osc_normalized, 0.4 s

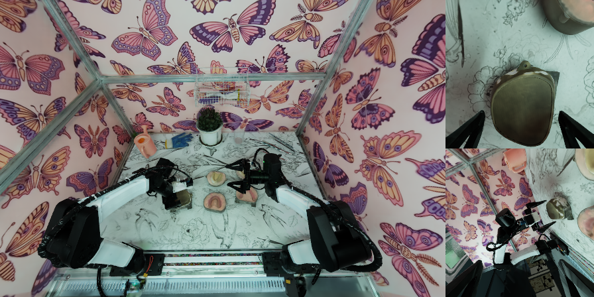R 293 -73 197, 13 98 -13, -39 -7 -92, 95. L 264 178 56, 9 -24 -97, -94 -33 0, 95. Camera -49 -48 798, 64 0 -77, -1 -100 -1

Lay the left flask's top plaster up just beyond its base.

[0.000, 0.000, 0.000, 0.000, 0.000, 0.000, -1.00, 0.002, 0.000, 0.001, 0.000, 0.000, 0.000, -1.00]
